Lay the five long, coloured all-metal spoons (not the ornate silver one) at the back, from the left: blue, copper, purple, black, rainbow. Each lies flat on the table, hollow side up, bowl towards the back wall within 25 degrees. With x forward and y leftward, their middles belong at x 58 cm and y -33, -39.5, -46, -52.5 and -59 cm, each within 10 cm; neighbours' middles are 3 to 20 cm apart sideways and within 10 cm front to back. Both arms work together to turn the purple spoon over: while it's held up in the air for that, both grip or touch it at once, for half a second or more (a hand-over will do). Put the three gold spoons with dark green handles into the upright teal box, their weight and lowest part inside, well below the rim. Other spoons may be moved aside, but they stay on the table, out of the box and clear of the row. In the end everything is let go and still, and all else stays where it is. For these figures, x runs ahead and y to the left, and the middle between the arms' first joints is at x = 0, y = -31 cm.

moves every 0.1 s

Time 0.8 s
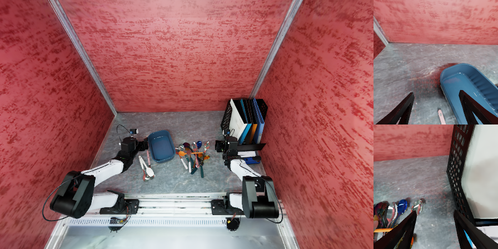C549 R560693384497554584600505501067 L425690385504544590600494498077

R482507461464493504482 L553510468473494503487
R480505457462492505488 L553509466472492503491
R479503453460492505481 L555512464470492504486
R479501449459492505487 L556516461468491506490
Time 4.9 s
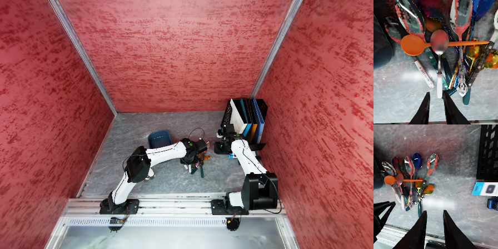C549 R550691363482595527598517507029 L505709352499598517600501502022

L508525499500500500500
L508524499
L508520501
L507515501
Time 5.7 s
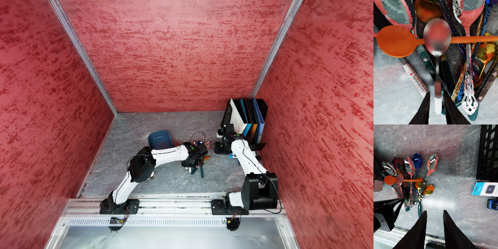C549 R550691363482595527598517507029 L506717352499598517600501502022

L503509500
L503507501
L503506500
L502505500
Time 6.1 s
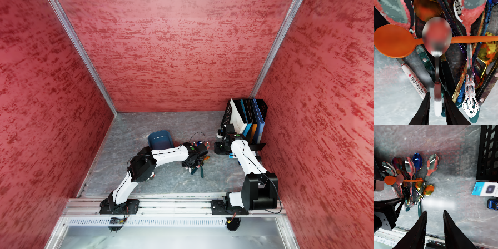C549 R550691363482595527598517507029 L507718352499598517600501502022

L502505500
L502505500
L502505500
L502503500
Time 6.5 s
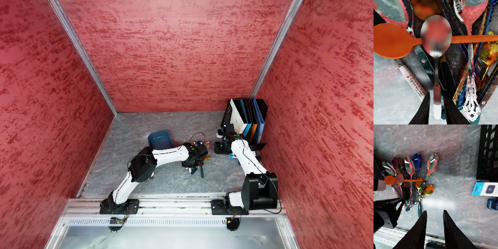C549 R550691363482595527598517507029 L507719352499598517600501502022

hold
hold
hold
hold
L500499500500500500478
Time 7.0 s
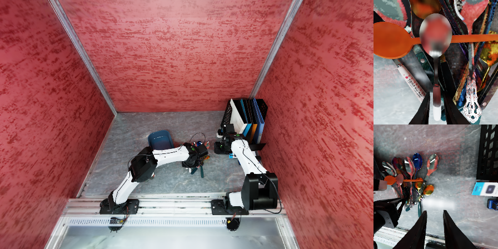C549 R550691363482595527598517507029 L507719352499598517600501502017

L500499500500500500478
L500499500500500500490
L500499500500500500490
L500491500500500500490
L500483500
R497504504499504499500 L500470500500501500490
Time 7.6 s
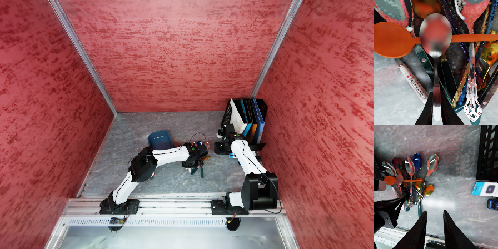C549 R550691363482595527598517507029 L507718352498599517600501502012

R493509509498508498500 L500457500500502500490
R486519519495516495500 L495452496500508500490
R482525529493524493500 L489451492500514500490
R481528536494530491500 L478458485500525500490
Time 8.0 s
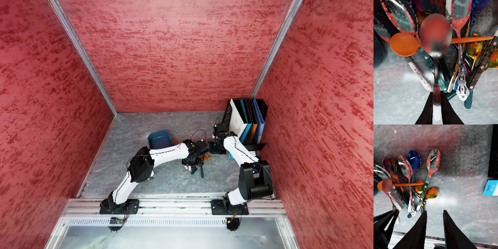C549 R543699367489598519599512495029 L506710351498599517600503496012

R483527540496533490500 L474463480500534499490
R490524534498531491500 L470472476500541498490
R495521528500527492500 L476479478500546496490
R500515519501520494500 L479484480500548495490
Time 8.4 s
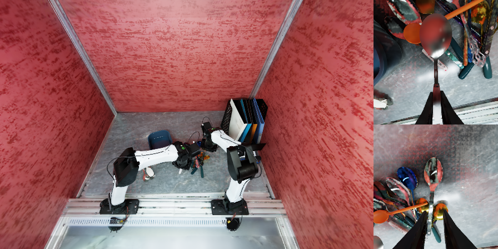C549 R537709375500599514596504473029 L495705344499599515594506466012

R502510513501514495500 L481485481500550494490
R503505510502509497500 L482485480500551494490
R504503508502506497500 L481484481500551493490
R504501506502504498500 L480485482500550493490
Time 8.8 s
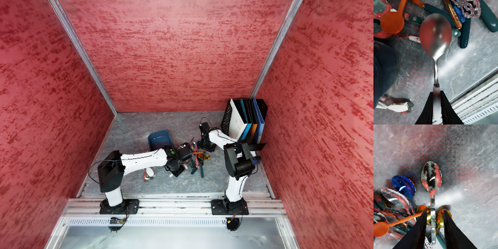C549 R537712377504599514593502463029 L485705335505599510564505423012

R504500505502503497500 L478486482500550493490
R504500503501502497500 L479492481500549494490
R504500502501502497500 L479498481500548494490
R504500502 L485512485500540494490
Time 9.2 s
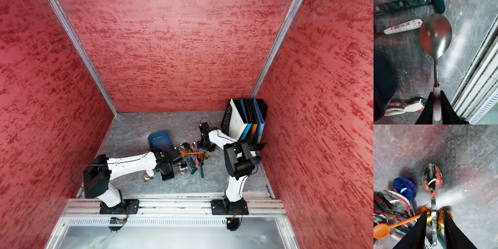C549 R537712378504599515592502462029 L475706329507600505525503403012

R504500501 L491524489500533493490
R504500501 L500523495500522492490
R503500501 L507516500501514491490
L513504504501508491490
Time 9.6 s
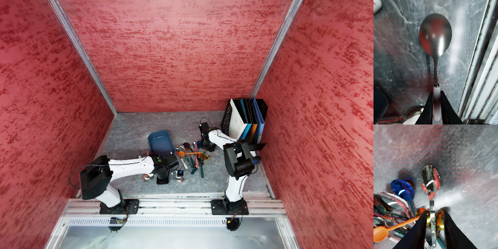C549 R538713378506599515592500461029 L471714326508600502504502400012

L512499504501504492490
L509497502499503493490
L506497501499502495490
L505497500498502495490
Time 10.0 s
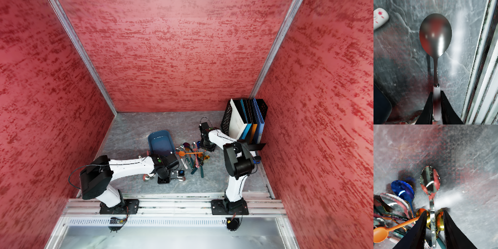C549 R538713379507599516592500461029 L473715327511599503502503400012

L504498499498501496490
L503498499498501496490
L502498499499501497490
L502497500
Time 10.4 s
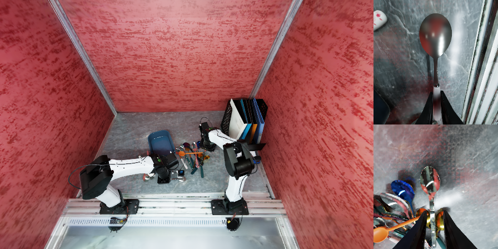C549 R538712378507599515592500461029 L473715326513599501501501400012

L502496500
L501496501
L501496501
L501497501
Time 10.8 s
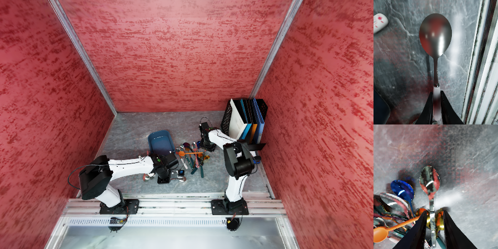C549 R538712378507599515592500461029 L473714326514599501501501400012

L500498501
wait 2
R498506501 L500506501
R496513503500499500500 L499513500
R495517504 L499517500
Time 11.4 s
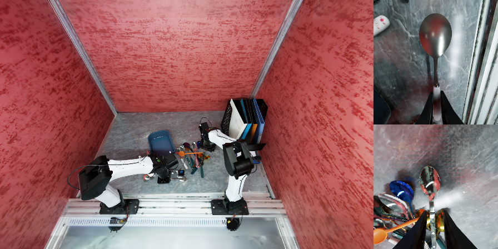C549 R538714379507599515592499461029 L474715326515599502501502400012

R494520505500498500500 L498519500
R495517504 L500518501
R496515503 L500517501
R497512501 L500515501
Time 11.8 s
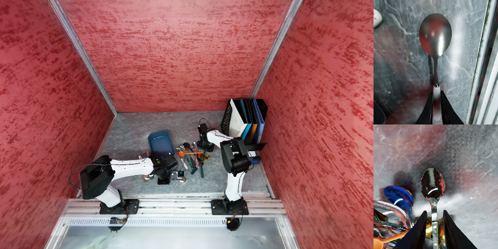C549 R537718381507599515592499461029 L474718327516599502501502400012

R498511499 L500513500
R499511497 L499512500
R499511496 L498511499499500503490
R499510496 L497510498498500503490
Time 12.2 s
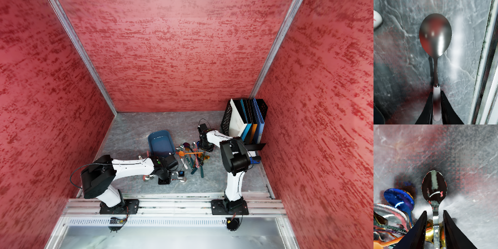C549 R536719381507599516592500461029 L474719327517599503501503400012

R499509495 L497509498498500503490
R499508495 L497509498498500503490
R499507495 L497509498499500503490
R500507495 L497507499
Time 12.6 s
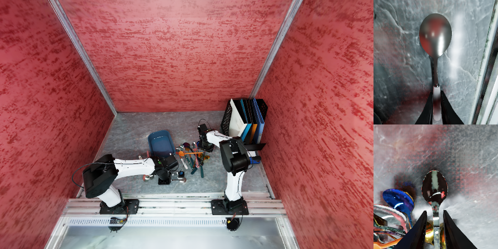C549 R536720381507599516592500462029 L474721327515599502501501400012

R500506495 L498504499
R500504497 L499502500
R499502499
hold
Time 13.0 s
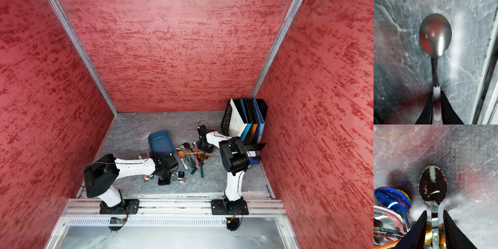C549 R536721380507599515593499462029 L474721327515599501501501400012

hold
hold
hold
R500500499500500500472 L500500500500500500514
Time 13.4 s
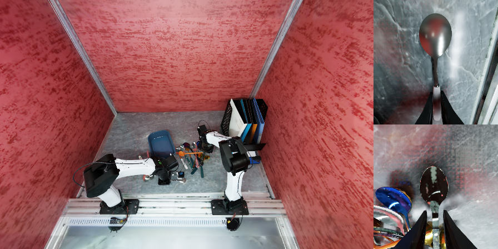C549 R536721380507599515593500462021 L473721327514599502501502400012

R501500499500500500472 L500500499500500500513
R500500500500500500488 L500500499500500500511
R500499500500500500488 L500499499
R500491500500500500488
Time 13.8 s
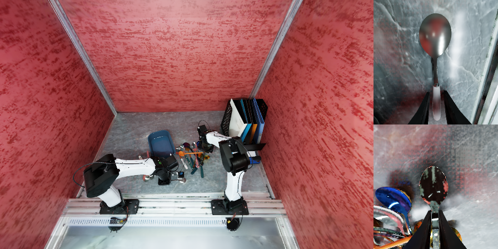C549 R536721380507599515593500462013 L473721327514599502501502400023

R500483500
R502469498 L500489500
R502455498 L500479501
R508444492503497501490 L505466506
R514439485505494501490 L512453512
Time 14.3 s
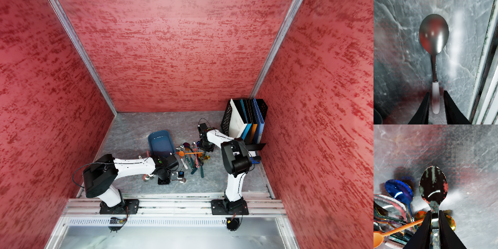C549 R537713378507599514593498463013 L474718327513599501501501400023

R528449466505490501490 L523452525501500495500
R540466448504486500490 L527459534501500496500
R547490439502485499490 L535475547499500496500
R544503442502483499490 L543491553498500497500
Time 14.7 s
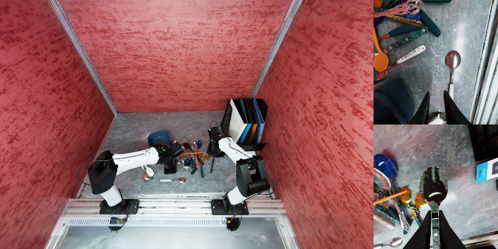C549 R550706361506598516596499473013 L485706340519598505503504400023

R530514462504484500490 L548499558497501497500
R518520479505486500490 L551499560498502495500
R506517497507489501490 L548497556498502494500
R501513507507493502490 L543497550498502494500
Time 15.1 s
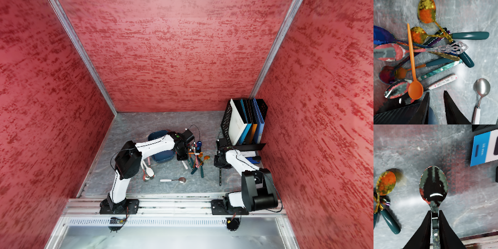C549 R557714349506599514598496483013 L502707361523597505504505400023

R499502513508496502490 L532501536497502496500
R498496515508497502490 L524505527497502497500
R499494511506498502490 L513508515497502499500
R499495508504499502490 L508509509497501499500
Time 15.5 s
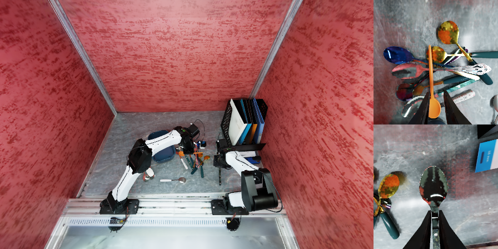C549 R556715351505598518599498486013 L511710371526597505503504400023

R500495505503499502490 L504507505497501499500
R500495505503500501490 L503505504
R500495504 L503502504
R499495504 L502499504
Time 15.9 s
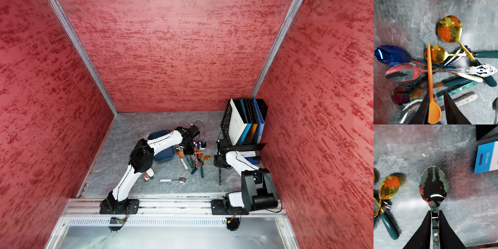C549 R557715351504598519599498486013 L510712370524597503503502400023

R499496503 L503498504
R499496503 L503498504
R499497502 L503498504
R500498502 L503498503
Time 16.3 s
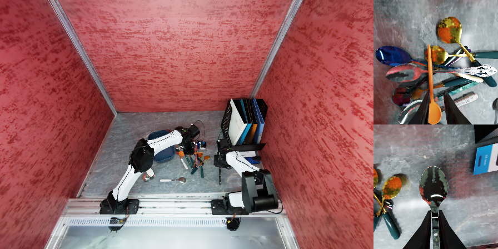C549 R557714352504598521599499486013 L511712371525597503503502400023

L502498503
hold
hold
hold
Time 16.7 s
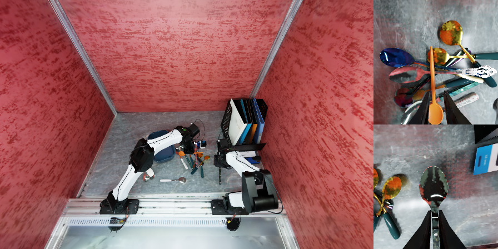C549 R557714352504598521599499486013 L511712372526596502503502400023

hold
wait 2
R499506500 L498506502
R499513499 L496511505
R499517498 L494515505500499500500
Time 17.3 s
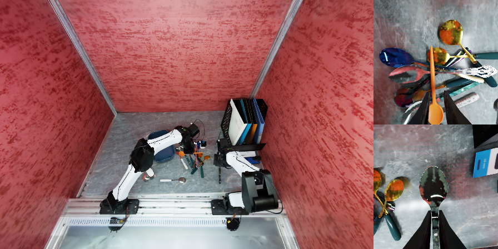C549 R556714353504597523599500486013 L511712372527596502502502400023

R500522495 L494519505
R501522493497500500490 L495519503
R501520494497500500490 L498516502
R500517495 L500513501
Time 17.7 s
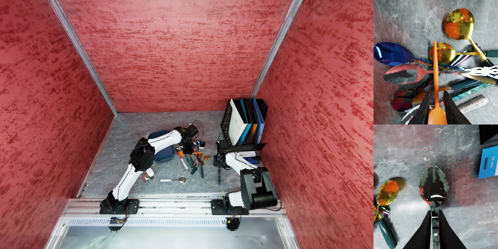C549 R556718353504597524599500486013 L510716373526596502503501400023

R500515495 L500512500
R500513493497500500490 L500511500
R500512492496500500490 L499511499
R500511491496500500490 L498510498
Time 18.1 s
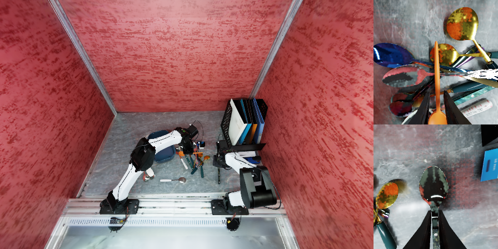C549 R556719354503597524599500486013 L510717374527596503503502400023

R501511491496500500490 L498508498
R501511491496500500490 L498507498
R500510491496500500490 L498506498
R500506494 L498506498
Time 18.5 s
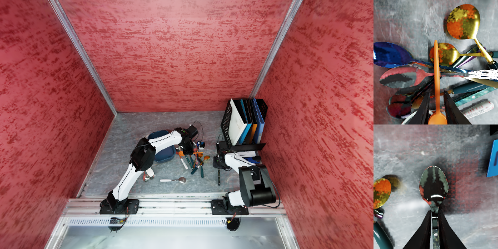C549 R556721352503598521599500486013 L510718374527596502503502400023

R500502498 L499505498
hold
hold
hold
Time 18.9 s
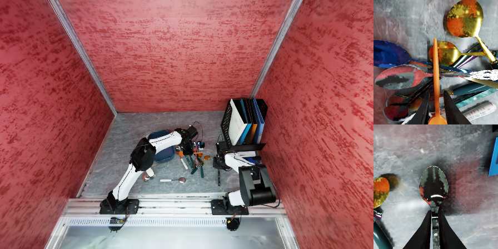C549 R556722352503598521599500486013 L510719374527596502503502400023

hold
hold
hold
R500500500500500500514 L500499500499500500477
R500500500500500500513 L500500500499500500477
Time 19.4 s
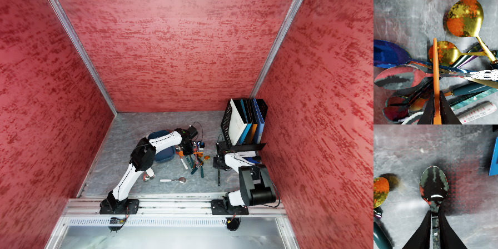C549 R556722352503598521599500486019 L510719373527596502503501400007

R500499500500500500511 L500499500499500500492
L500499500499500501495
L500491500500499501495
L500482501500499500495
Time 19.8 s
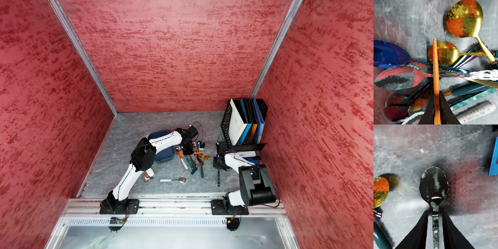C549 R556722352503598521599500486025 L510719373526596502503501400007

L500467500
L500453500
L497444496502500498495
L493441489
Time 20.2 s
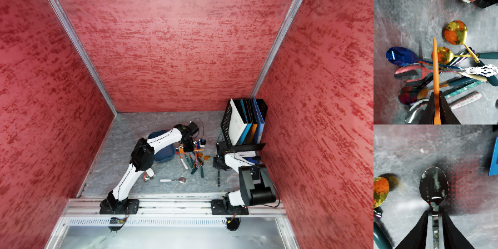C549 R556722352503598521599500486025 L510710374526596502503501400007

L485445476
L482443467502501498495
R500490500 L474452451503501497495
R500480500 L469464438503501497495
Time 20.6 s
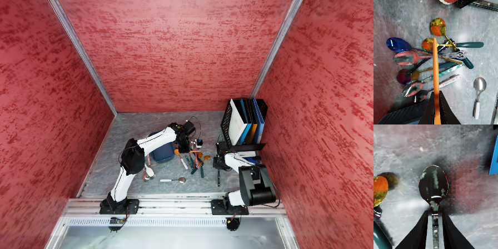C549 R556722351503598520599499486025 L504700366525597501503500400007

R492464502 L467476426503502498495
R484453504501498501500 L468480425504502496495
R463459502498497503500 L469485428505501495495
R446470497495496504500 L467489429505499495495
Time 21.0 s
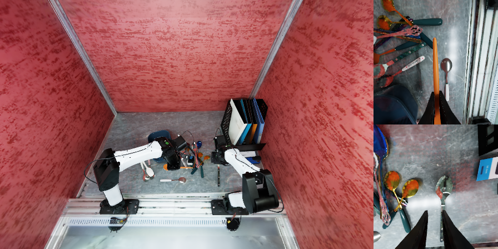C549 R549708355500597523600502491025 L488697335522597496497496400007

R434488494492496505500 L473503442505498496495
R430501495490498505500 L478517453505498496495
R443509497492500505500 L487532473505497496495
R455510499494502504500 L494541485505496496495
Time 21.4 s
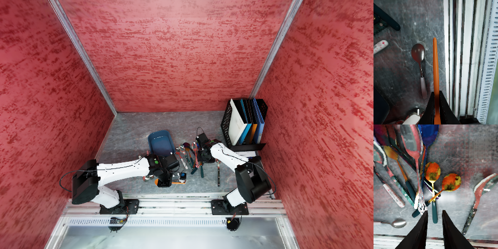C549 R529707354495599515600505500025 L478704318521598495495496400007

R472508501497504503500 L504531498506496494495
R479507504499504503500 L510520505506497493495
R486507505501503503500 L513506508506498493495
R491506505501502502500 L511501507505498495495
